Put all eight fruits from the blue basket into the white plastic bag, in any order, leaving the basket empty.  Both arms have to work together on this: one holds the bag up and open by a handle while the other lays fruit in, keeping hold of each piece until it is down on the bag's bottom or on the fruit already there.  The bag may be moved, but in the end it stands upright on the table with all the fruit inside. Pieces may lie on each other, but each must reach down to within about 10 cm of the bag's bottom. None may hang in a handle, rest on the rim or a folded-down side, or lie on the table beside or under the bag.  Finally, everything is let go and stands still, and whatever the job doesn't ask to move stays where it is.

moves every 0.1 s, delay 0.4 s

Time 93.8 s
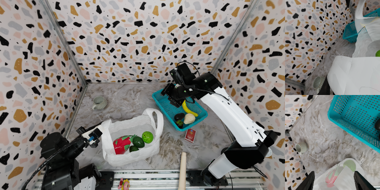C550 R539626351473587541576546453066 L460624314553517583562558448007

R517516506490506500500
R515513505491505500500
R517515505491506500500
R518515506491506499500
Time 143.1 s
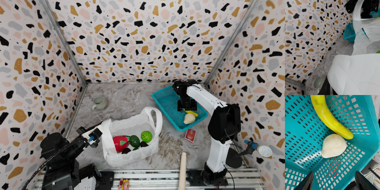C550 R583669357539592499590462480070 L460624315553517583563558448006

R510526502503508496510
R514537503505511495505
R515540507507513494500
R509530510507510496500
R508529511506508497500
R508531508504506497500
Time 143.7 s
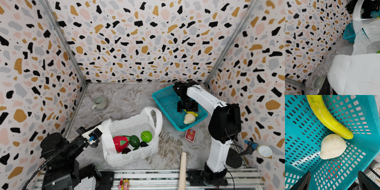C550 R586674356541591497588460476079 L460624315553517583563558448006

R508530504502504497500
R508529503501503498500
R506527504
R506526504
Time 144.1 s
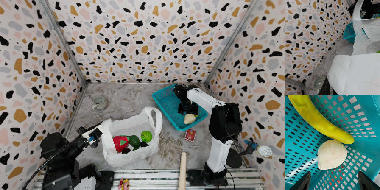C550 R589680358543590499585460467079 L460624315553517583563558448006

R506524503
R505523503
R505523502
R505524501
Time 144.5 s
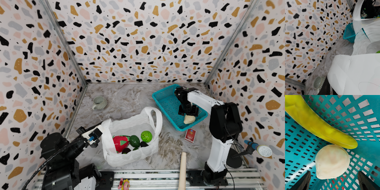C550 R591684358543590500584460464079 L460624315553517583563558448006

R505524500498500498500
R504521500498500498500
R503518500498500498500
R502516500498500498500
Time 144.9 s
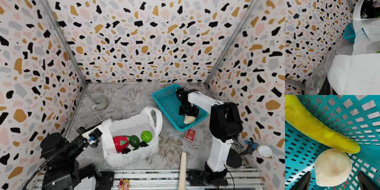C550 R592687358543590501584460463079 L460624315553517583563558448006

R502515499497500498500
R502515499497500498500
R502515499497500498500
R502513499
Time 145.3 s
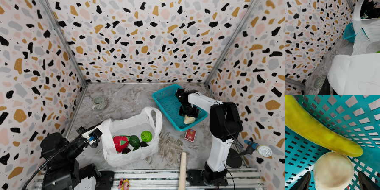C550 R593688359543590501584460463079 L460624315553517583563558448006

R501507499
R500502500
hold
hold
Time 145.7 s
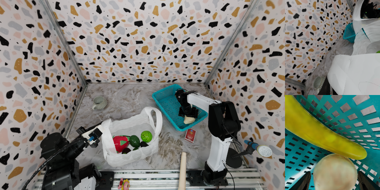C550 R593692358544590499583458464079 L460624315553517583563558448006

hold
R499500500500500500492
R499501500500500500492
R499501500500500500484
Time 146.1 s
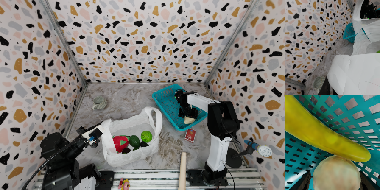C550 R593692358545589499583458464079 L460624315553517583563558448006

R499501500500500501484
R499501500500500501484
R499501500500500501484
R489487500501500503492
R480474501502500506492
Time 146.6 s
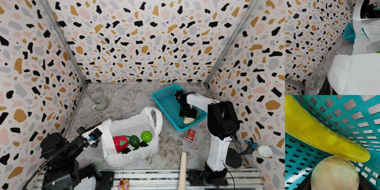C550 R594692359545589499583458464064 L460624315553517583563558448006

R468457502505499511492
R457443503508499516490
R451433501511499520490
R450429499512499522490
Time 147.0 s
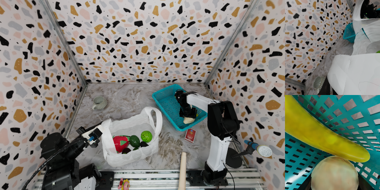C550 R593691358545590499583458464063 L460624315553517583563558448006

R451431497512499524490
R451434495511498524490
R451434494512498524490
R451433494513497524490
